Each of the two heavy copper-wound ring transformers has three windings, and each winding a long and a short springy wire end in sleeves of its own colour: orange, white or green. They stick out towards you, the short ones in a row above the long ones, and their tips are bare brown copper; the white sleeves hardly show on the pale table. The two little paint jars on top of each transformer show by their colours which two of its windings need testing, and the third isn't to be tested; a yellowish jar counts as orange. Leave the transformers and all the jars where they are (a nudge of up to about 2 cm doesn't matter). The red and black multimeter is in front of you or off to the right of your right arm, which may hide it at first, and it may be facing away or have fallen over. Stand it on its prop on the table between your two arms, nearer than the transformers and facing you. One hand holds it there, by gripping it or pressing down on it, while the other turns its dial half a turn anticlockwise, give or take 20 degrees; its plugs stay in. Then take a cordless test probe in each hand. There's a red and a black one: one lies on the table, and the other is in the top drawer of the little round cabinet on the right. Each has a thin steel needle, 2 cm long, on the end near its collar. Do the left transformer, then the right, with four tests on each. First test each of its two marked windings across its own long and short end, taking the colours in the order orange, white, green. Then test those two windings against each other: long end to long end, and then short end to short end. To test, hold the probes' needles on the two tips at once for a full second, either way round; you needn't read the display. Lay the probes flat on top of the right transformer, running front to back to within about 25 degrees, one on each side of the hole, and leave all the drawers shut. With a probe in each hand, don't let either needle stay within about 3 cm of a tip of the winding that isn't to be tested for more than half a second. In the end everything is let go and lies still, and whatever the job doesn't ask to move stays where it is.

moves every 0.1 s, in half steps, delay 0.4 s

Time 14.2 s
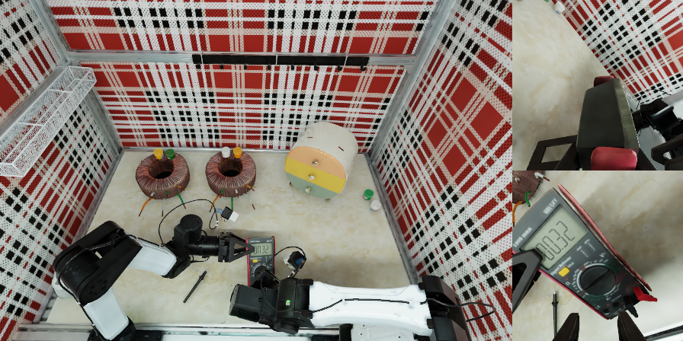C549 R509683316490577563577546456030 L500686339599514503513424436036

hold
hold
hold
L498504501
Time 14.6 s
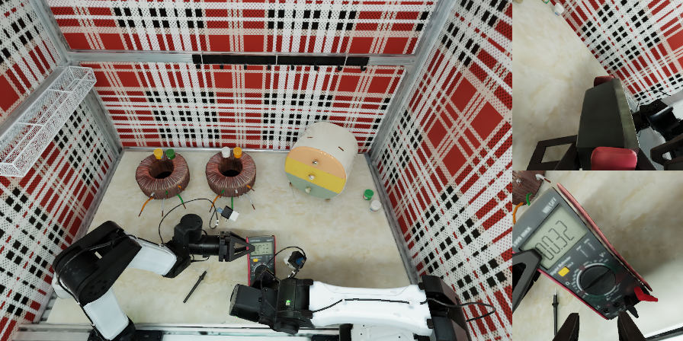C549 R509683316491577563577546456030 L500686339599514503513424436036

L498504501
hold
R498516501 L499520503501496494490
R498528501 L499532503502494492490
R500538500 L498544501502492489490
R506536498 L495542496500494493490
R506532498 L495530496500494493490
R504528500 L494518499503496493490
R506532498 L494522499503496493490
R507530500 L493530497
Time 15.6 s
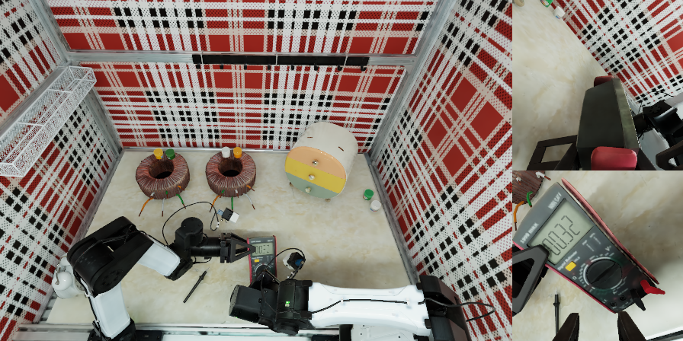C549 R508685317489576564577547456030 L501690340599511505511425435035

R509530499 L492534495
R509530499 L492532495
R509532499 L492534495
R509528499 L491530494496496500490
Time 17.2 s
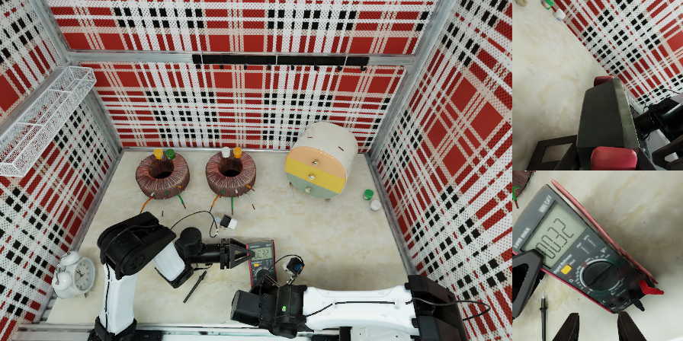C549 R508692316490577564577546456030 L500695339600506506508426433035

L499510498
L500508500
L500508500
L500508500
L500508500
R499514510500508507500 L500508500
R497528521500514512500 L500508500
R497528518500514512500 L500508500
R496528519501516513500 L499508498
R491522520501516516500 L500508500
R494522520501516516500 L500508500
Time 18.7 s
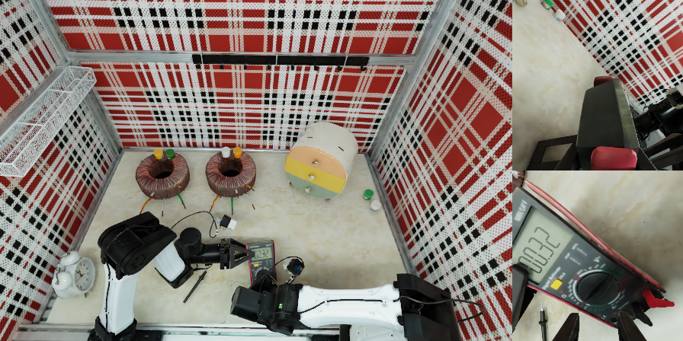C549 R508698320491576565571550451030 L500695339600505506508426433035

R495514508 L498506501
R495514508 L498506501
R497518509 L499506498
R497514507 L500506500
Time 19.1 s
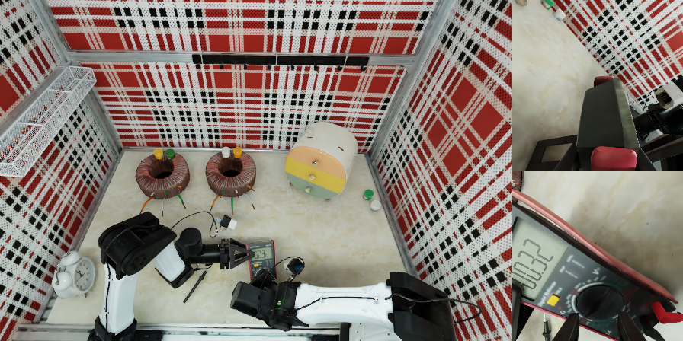C549 R508700323491575566567553448030 L500695339600506506508426433035

R497510502 L500504500
R496506500
R497504499
R497504499
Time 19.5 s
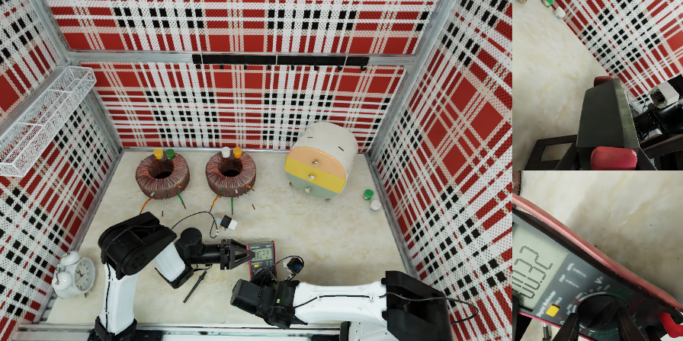C549 R508702324492575566566554448030 L500696339600506506508426434035

R497504499
R497504499
hold
hold
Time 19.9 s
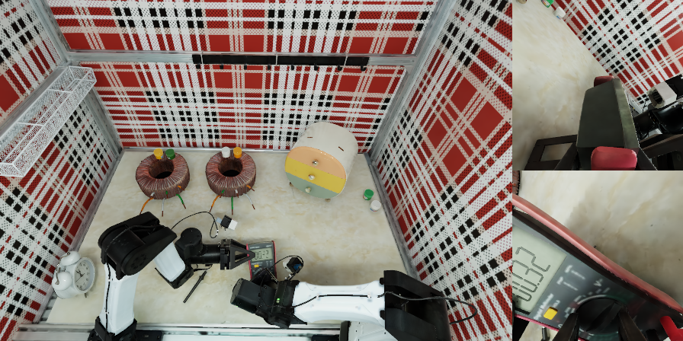C549 R508702324491575566567553448030 L500696339600506506508426434035

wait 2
R497502499498498501477
R497502499498498501477
R498500501500500500489
R497496502
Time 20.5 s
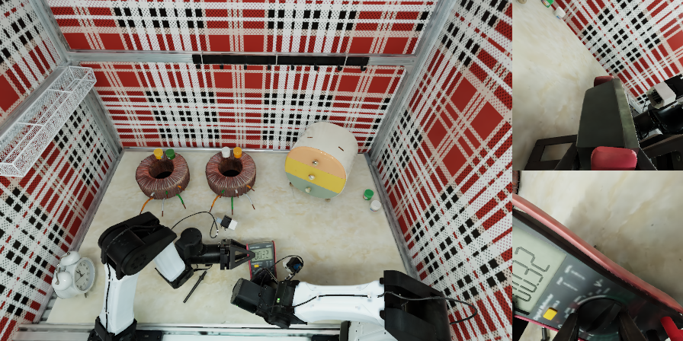C549 R508702324491575566567553448030 L500696339600506506508426434035

R497496502
R497496502
R497496502
R497496502
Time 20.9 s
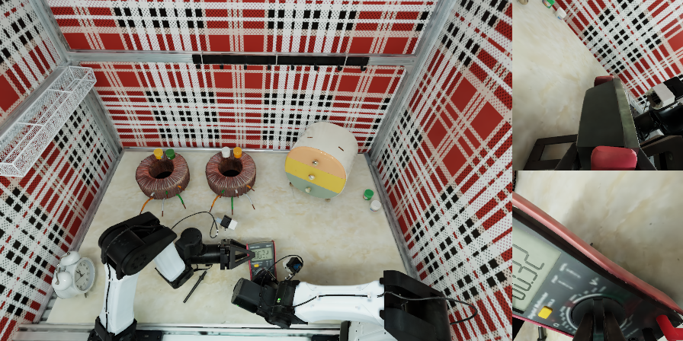C549 R508703324491576565568552448007 L500696339600506506509426433035

R497496502
R497496502
R497496502505470475500
R497496502510438446500
R497496502514412422500
R497496502517398411500
R497496502517390404500
R497496502517386401500
R496496500517384401500
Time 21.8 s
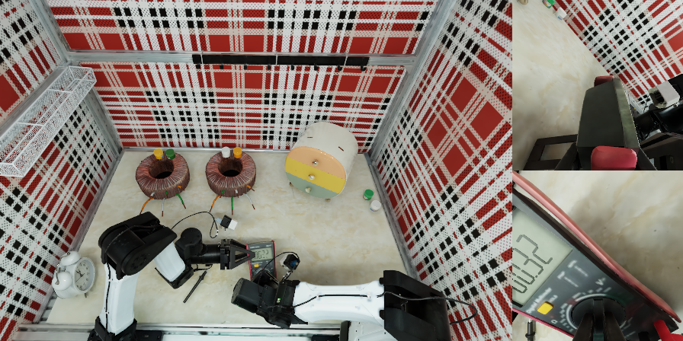C549 R508703324491576565580544460007 L500696339600506506509426434035

R496496500516384399500
R496496500516384399500
R496496500516384399500
R496496500516382399500
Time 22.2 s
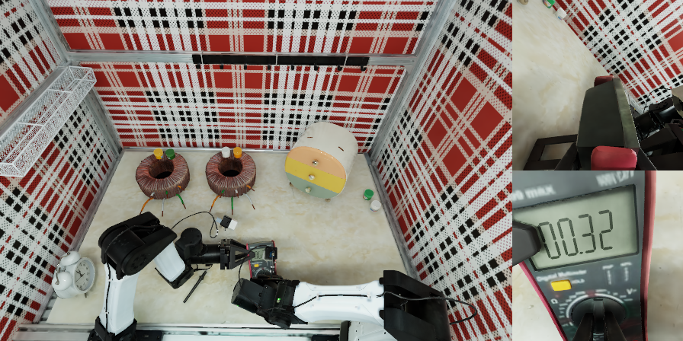C549 R507703324491576565600504509007 L500696339600506507509426434035

R496496500516382399500
R496496500516384399500
R496496500516384399500
R496496500513416428500
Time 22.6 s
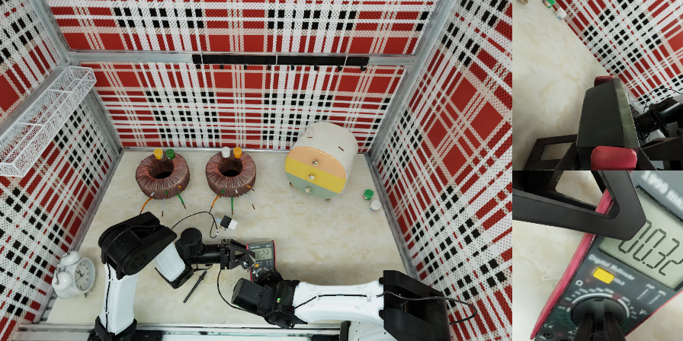C549 R507703324491575565572460557007 L500696339600506506509426434035

R496496500507446455500
R496496500504470476500
R496496500502484489500
R496496500501490494500
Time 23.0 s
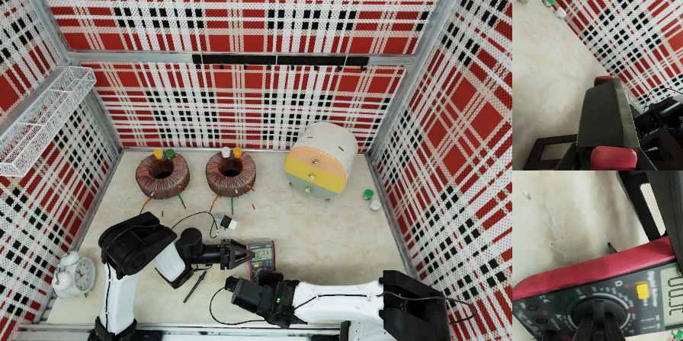C549 R507703324491575565509435576007 L500696339600506506509426434035

R496496500501494497500
R496496500
R496496500
R496496500
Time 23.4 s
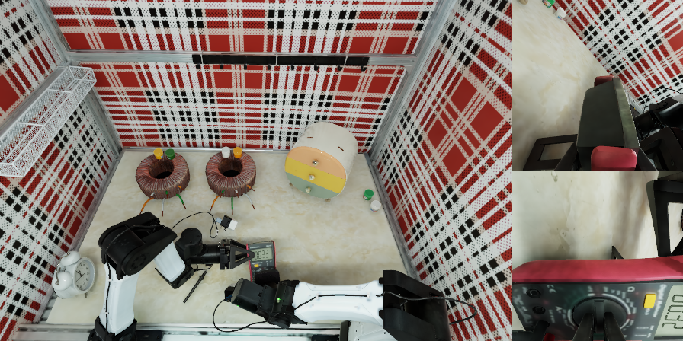C549 R507703324491575565488434574007 L500696339600506506509426434035

R496496500
R496496500
R496496500
R496496500
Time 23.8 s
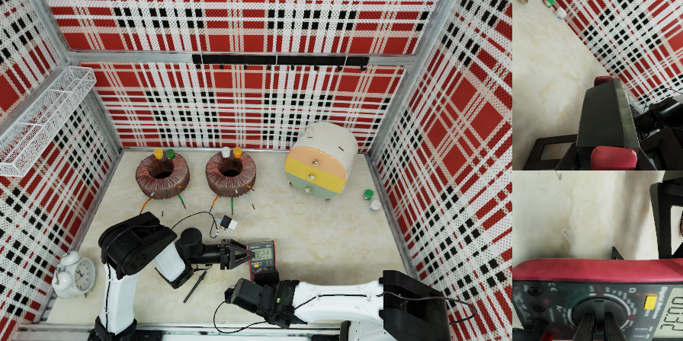C549 R507703324491575565485434574007 L500696339600506506509426434035

R496496500499500503535 L500500500500500500540
R496496500499500503535 L500500500500500500540
R499500498499500503519 L500498500500500500533
R508508495 L503472505509500492500
R510510494 L505462508514500489500
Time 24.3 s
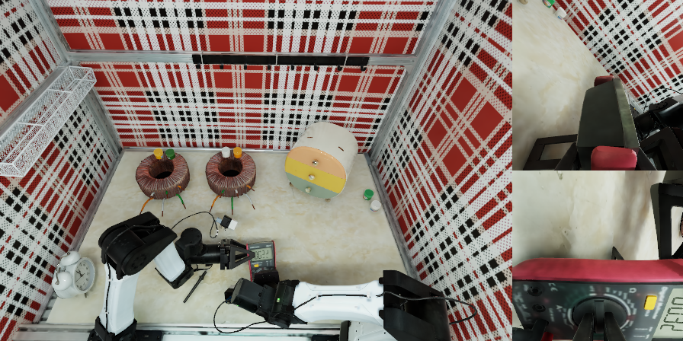C549 R506703324491575565484434574015 L500696339600507506509425434038

R511510495 L504462507514500489500
R511510495 L504462507514500489500
R511508495 L504466507512500490500
R507504496 L503472505511500491500
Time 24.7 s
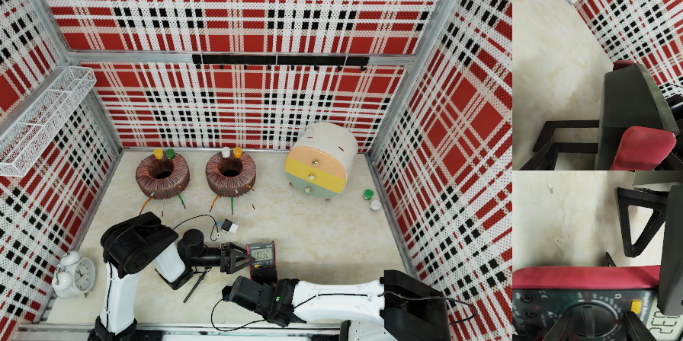C549 R505702325488575566487433573041 L500701338599513506513422439074

R507482481 L485474503507500493500
R509462466 L465478501
R514450467504516509500 L447482496
R516442478510530520500 L439490489
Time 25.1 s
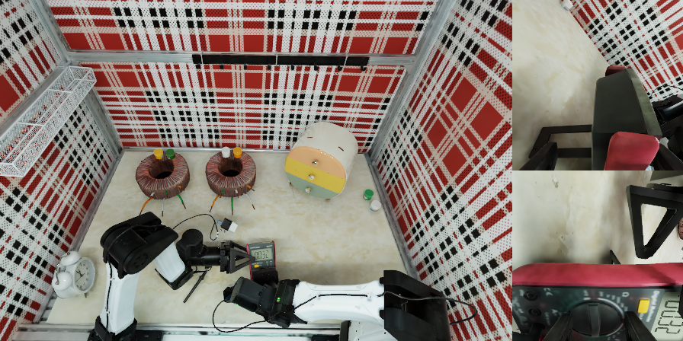C549 R506703324489575565486434574041 L500699338599509506511424436074

R527444494513544525500 L440496484495504503500
R534446504514550529500 L443498482495504503500
R537444517516552532500 L447498484491500504500
R538442523518552536500 L451502486486498504500
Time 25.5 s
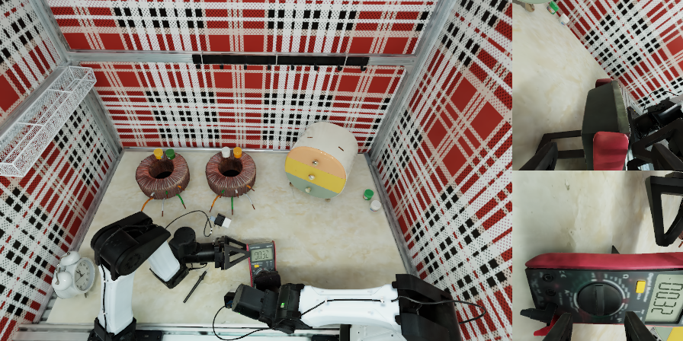C549 R507699319488575565488434574041 L495694340599505509510426434074

R539442532518550536500 L462498496477490505500
R539442539520550535500 L471494507470482505500
R541442550520550535500 L485486521462476503500
R543442556520550535500 L492484539459470503500
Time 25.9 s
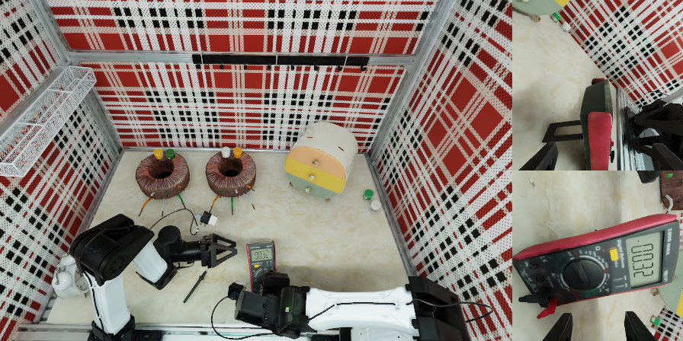C549 R511692319492571570513431571041 L486689341599504512511426433074

R544444562520550535500 L505488556453466501500
R542444566520548535500 L515486569453464501500
R538446571520546535500 L528488577457466499500
R533446574521544536500 L533492581457466499500
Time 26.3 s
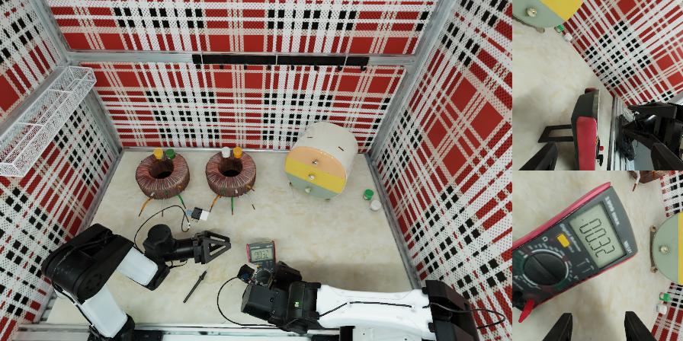C549 R517686324498565576540431560041 L483682342598502519514423438074

R518454557519532530500 L524508563463472502500
R514454560519528530500 L528516565465474501500
R517454567519530530500 L534524568467474500500
R516456561517528527500 L534524561469478501500
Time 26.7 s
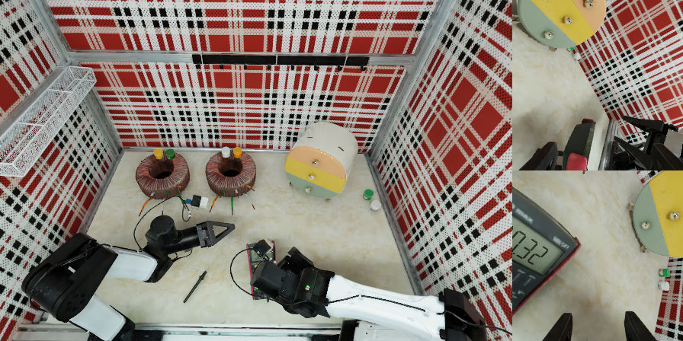C549 R525681334508561579563436543041 L486674352594502533519415452074

R512458566516526528500 L541530564471478499500
R509460573517526530500 L545534566471476499500
R508466568515524526500 L543538563474480500500
R509466573516526528500 L545544563475480502500
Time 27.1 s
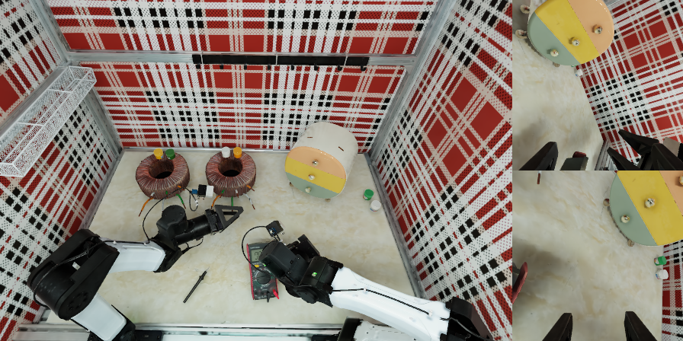C549 R531678342516557580577442526041 L491670361590502543520409463074

R508464578516528532500 L548546567477480501500
R504464573515524531500 L547548558479482501500
R509464580518528531500 L550556556479484501500
R506466584518528531500 L551560557478482500500
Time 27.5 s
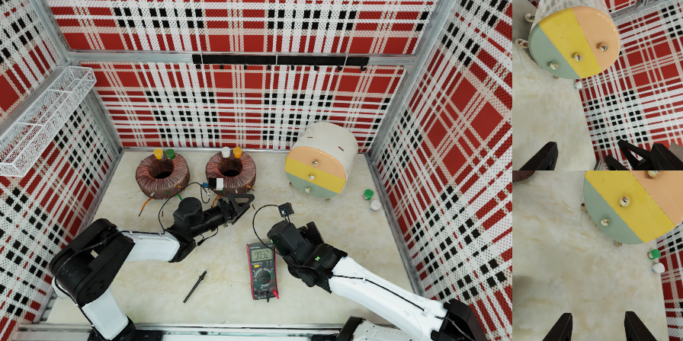C549 R536674351522555581585449512041 L499669370586502551519406472074

R505470578517526530500 L546558554481484500500
R507470581517528530500 L549562554481484500500
R507470586518530531500 L552566555481484500500
R507470581517528530500 L547562551482486502500
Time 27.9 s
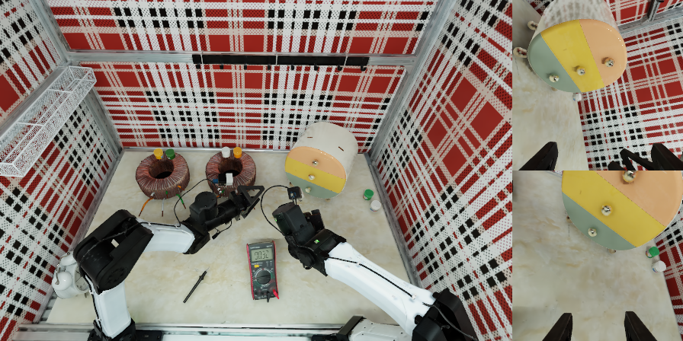C549 R539672362527554579591459497041 L507670379582502557518404478074

R507474581518528529500 L550572549481488503500
R505476578516528528500 L545574545482488505500
R505478578517528527500 L546574546483488504500
R502482556513520520500 L531572530483490506500
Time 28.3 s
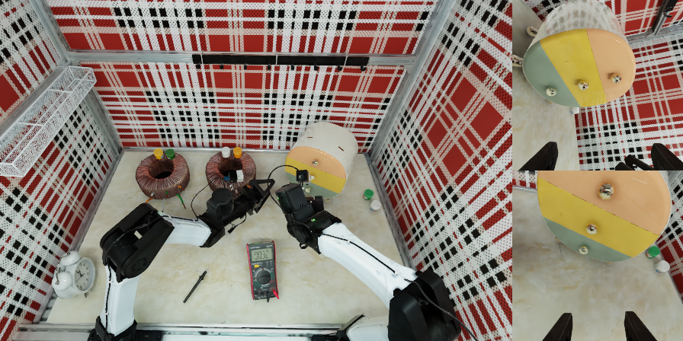C549 R542670373533554577594470481041 L515673387579501562515403483074

R502488544511518517500 L525570524484492508500
R500488540510516515500 L523566521485494507500
R502488544509516513500 L526564522487494506500
R503494538506514513500 L524570518487496509500
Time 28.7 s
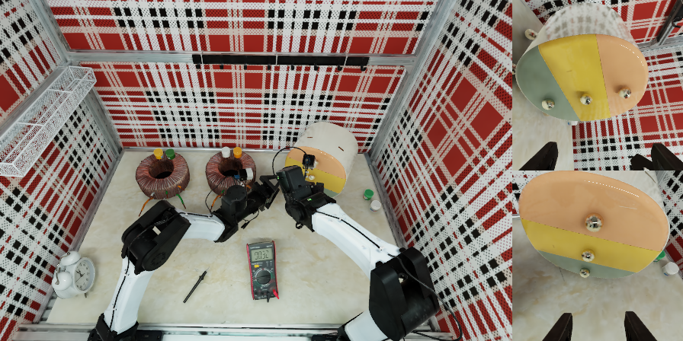C549 R544667384537554576593482467041 L523677394576500566512402486074

R503496531505512511500 L520570513487496509500
R502496529504512509500 L519566514487496509500
R501496528504510507500 L518564513488496508500
R501496528504510507500 L518564513488496508500
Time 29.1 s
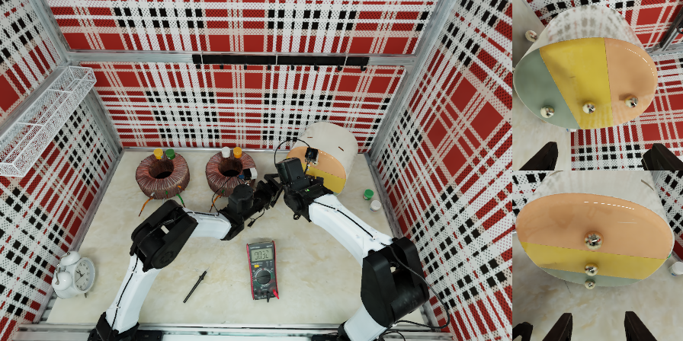C549 R544666390539554575591490460041 L526678397574500568511401489074

R503498527504510507500 L516564511489496509500
R503498519503508505500 L513564509488498510500
R503498515502506503500 L509560503488498510500
R500498512 L507558503489498509500
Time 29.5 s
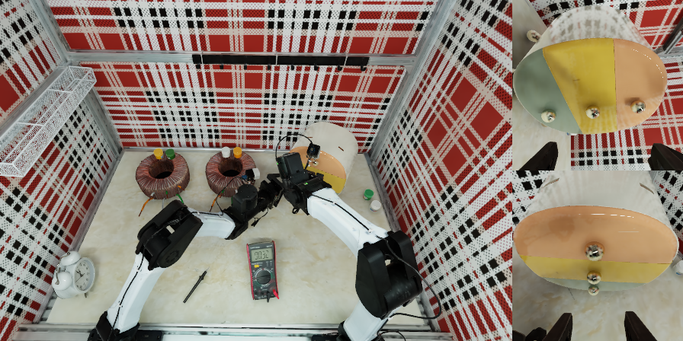C549 R545666393540554574590494456041 L529680399573500569510401490074

R500496512 L506556501489500509500
R500496512 L506556501489500509500
R500498512 L506556501490500511500
R501498509 L504552500492500510500
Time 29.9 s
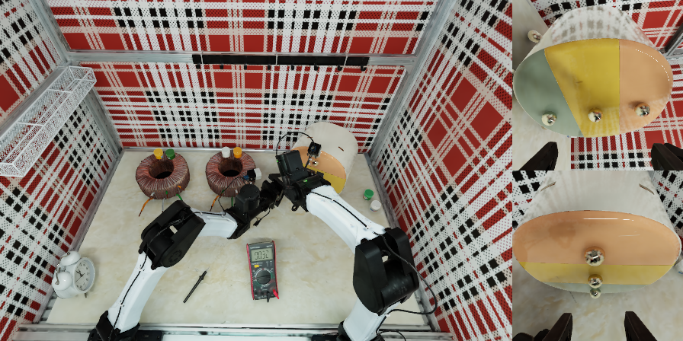C549 R545666394541555573589496454041 L530681400572501569510401491074

R502500506 L504536500493500507500
L502514499
hold
L499490503
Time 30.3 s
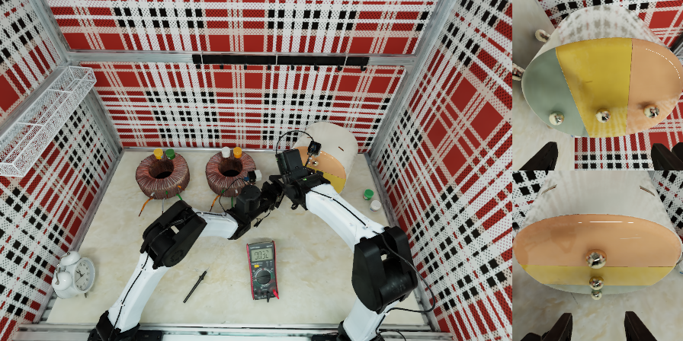C549 R545665395541555573588497453041 L530685400572504569512401493074

L499490503
L498490501
L498494501
L498496501
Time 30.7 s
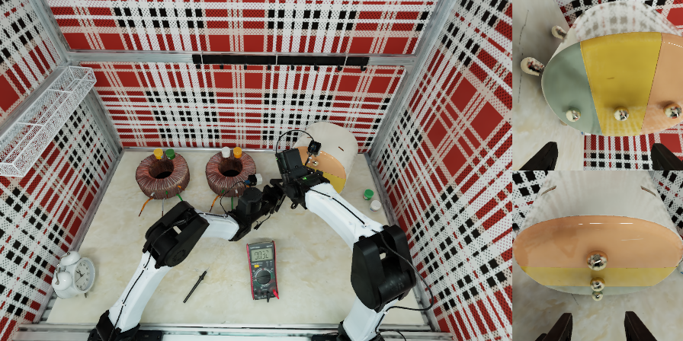C549 R545665396541555573588497453041 L530690400572508569515401496074

L498496501
L498496501
L500496500
L500496500
R506504513 L514496515503500498460
R511508524 L529498527508500497460
R514510534500502500500 L541504538509500496460
R512510537 L544528538507500500465
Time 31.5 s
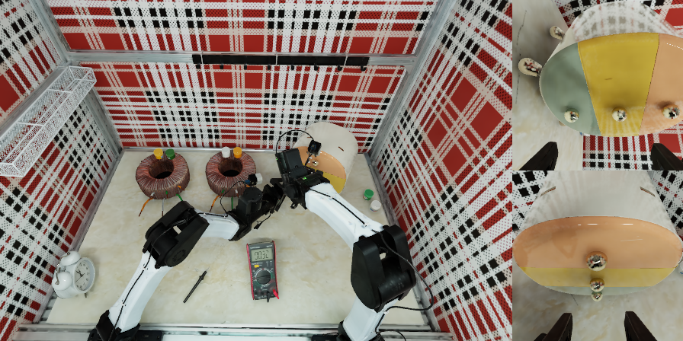C549 R545665396541554573588497452041 L530689400572508569515401496074

R509506537 L543542534505500504474
R505504534 L539544527503500505500
R500502526501494502500 L527536516503500505500
R495500522501494502500 L522532512502500506500
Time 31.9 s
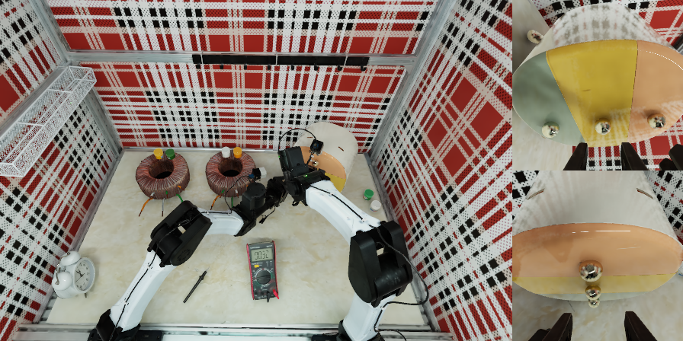C549 R548667399544555571586496450041 L535684405572500570509401490015

R494500520501492502500 L522530512502500506500
R495500518501492502500 L519530511500500507500
R497500518501492502500 L517536508500502507500
R497500521501494502500 L516542506498502508500
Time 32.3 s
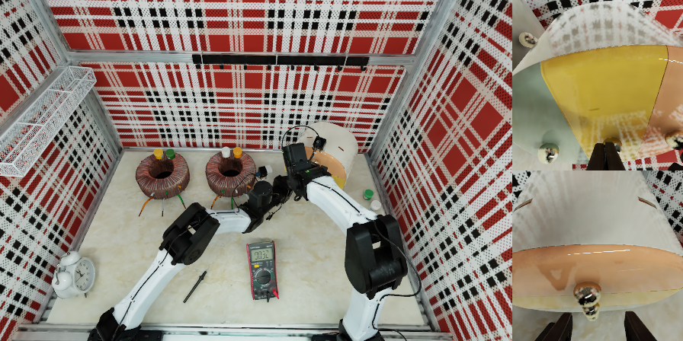C549 R551668403545554571585496448041 L540687410571497570508401488000

R494498520501492502500 L515540505498502508500
R495500522501492502500 L515542505498502508500
R496500519499492503500 L514540503498502508500
R496500519499494503500 L514536503500502507500
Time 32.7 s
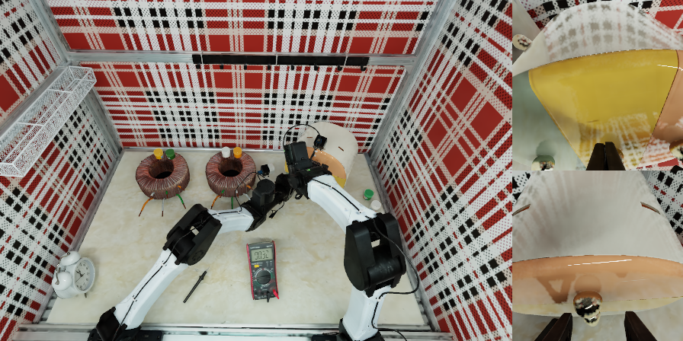C549 R552668405545554571585496448041 L542687412571496570507401487000

R493500514501494502500 L512536500498502508500
R491502508498492501500 L509534496498502508500
R491504504498492501500 L507532496498502508500
R491502504498492501500 L507532496498502508500
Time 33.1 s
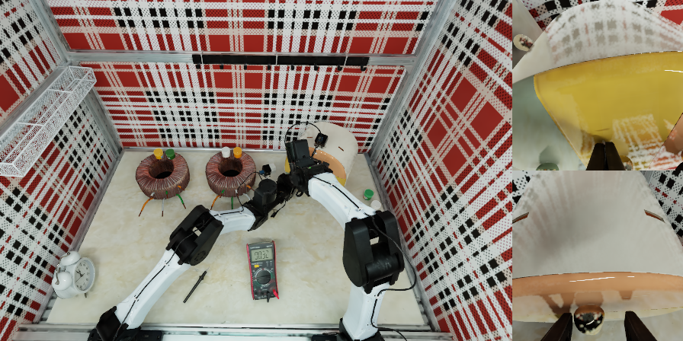C549 R553668407545554571585497448041 L544689414571496570508401487000

R491502504498494501500 L507530496500502507500
R491502504499494503500 L507530496500502507500
R492502503 L505528497499502506500
R495500503 L502520496
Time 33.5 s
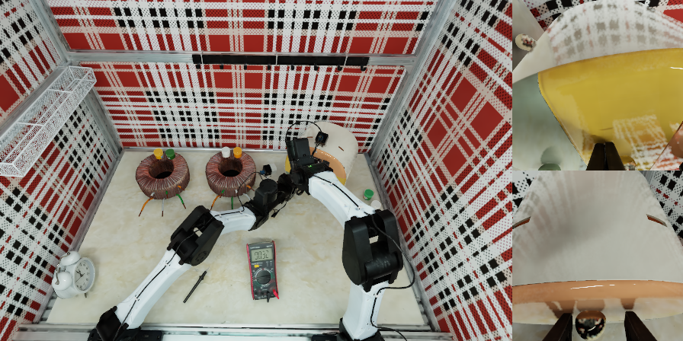C549 R553668408545554571586497448041 L544689414571497570508401487000

R497500502 L502506499
L502496499
L502494499
L502494499
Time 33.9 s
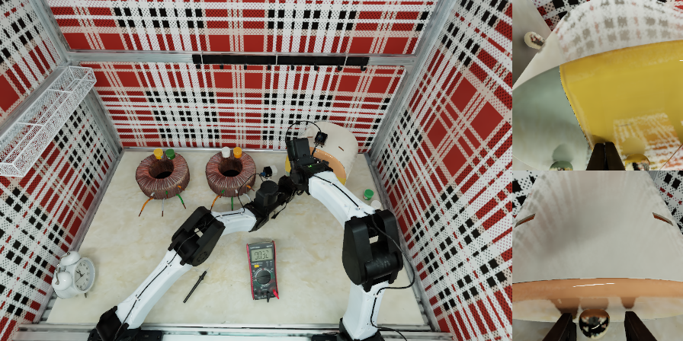C549 R552668409543555572587497450041 L545693414571499570511401488000

L500494500
L500494500
L500494500
L500494500
L500494500
L500494500
R502502499499500498460 L500494500
R502502499499500498460 L500494500
R502502499499500498478 L500494500
R502502499499500498478 L500496500
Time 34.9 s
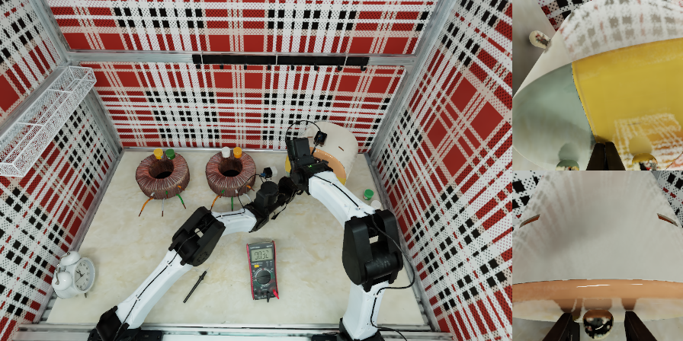C549 R552668409542555572587498451041 L545694414572500570512401488000

R502502499499500498478 L500494500
L500496500
L500496500
L500496500
L500496500
R496500491 L500496500
R492500484
R484500472
R484500460
R478500450
R472500442
R469498437
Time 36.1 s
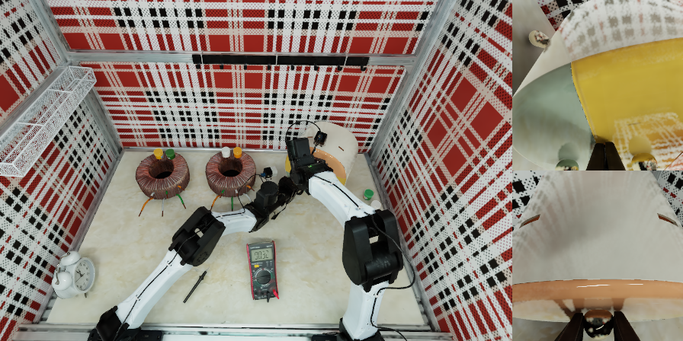C549 R552668409542554573587498451023 L545694414572500570511401488000

R467498433
R466498432
R467498433
R475498447
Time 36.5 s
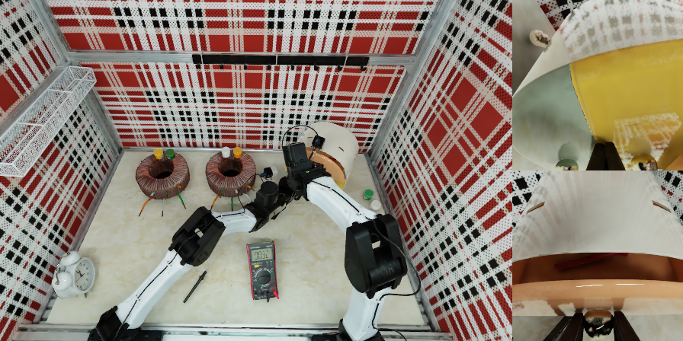C549 R549668404542553573587498451023 L545694413572500569511401488000

R479498452
R480498454
R480498454
R482496457
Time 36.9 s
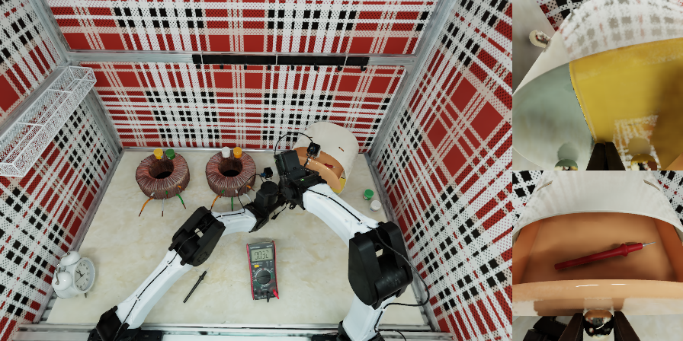C549 R544668396543553573587498450023 L545694413572500569511401488000

R484496460
R486496464
R486496464
R487496465
